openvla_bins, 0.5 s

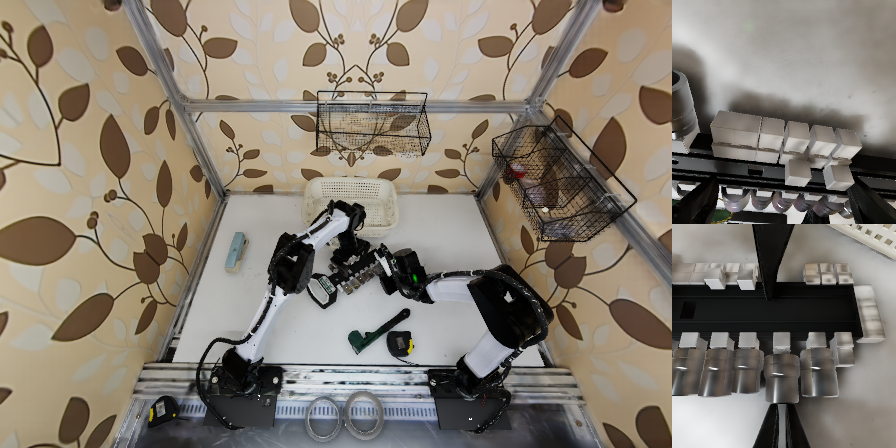R 161 179 963, -39 4 92, 82 -44 37, 4. L 63 145 980, 22 77 60, 68 -56 47, 89. Camera 890, -1 -62 -78

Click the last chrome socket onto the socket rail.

129 129 129 127 129 128 8 128 128 128 128 128 128 248
